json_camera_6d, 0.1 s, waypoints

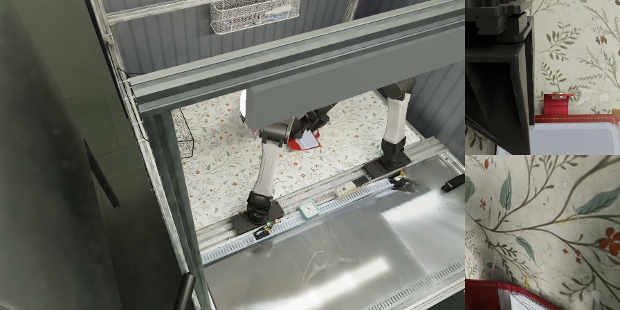R 350 -113 1510, -61 63 48, 74 25 63, 24. L 298 -79 1501, 68 25 69, 31 75 -58, 0. Camera 1173, 0 -60 -80
{"right": {"position": [0.350, -0.113, 1.510], "rotation": [-0.275, -0.739, 0.615, 0.740, 0.246, 0.626], "gripper": 0.024}, "left": {"position": [0.298, -0.079, 1.501], "rotation": [0.663, -0.609, -0.436, 0.313, 0.754, -0.577], "gripper": 0.000}}

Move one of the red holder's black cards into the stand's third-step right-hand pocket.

{"right": {"position": [0.341, -0.120, 1.493], "rotation": [-0.321, -0.746, 0.583, 0.524, 0.373, 0.766], "gripper": 0.030}, "left": {"position": [0.297, -0.073, 1.504], "rotation": [0.679, -0.602, -0.419, 0.307, 0.752, -0.583], "gripper": 0.000}}
